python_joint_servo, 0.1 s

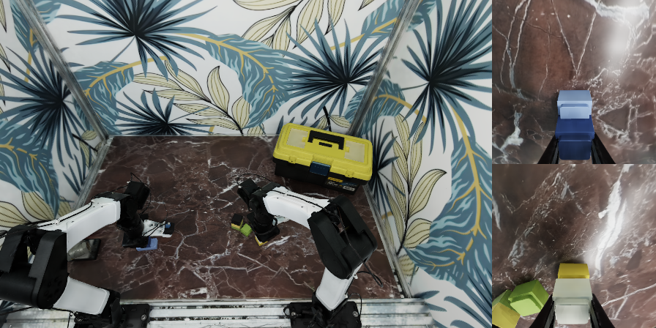R joints 36 99 61 -52 1 97, 235 -132 45, -1 0 -100, -87 -48 1, 31. L joints -11 85 46 -51 -1 73, 220 262 41, -1 1 -100, -100 -10 1, 31. Camera -125 -67 881, 62 -2 -78, -1 -100 1
right.servo_j([0.620, 1.722, 1.064, -0.907, 0.014, 1.690])
right.gripper.move(0.031)
left.servo_j([-0.200, 1.483, 0.798, -0.882, -0.013, 1.267])
left.gripper.move(0.031)

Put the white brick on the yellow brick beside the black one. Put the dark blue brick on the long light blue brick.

right.servo_j([0.617, 1.737, 1.047, -0.978, 0.017, 1.689])
right.gripper.move(0.000)
left.servo_j([-0.196, 1.473, 0.802, -0.889, -0.008, 1.271])
left.gripper.move(0.044)
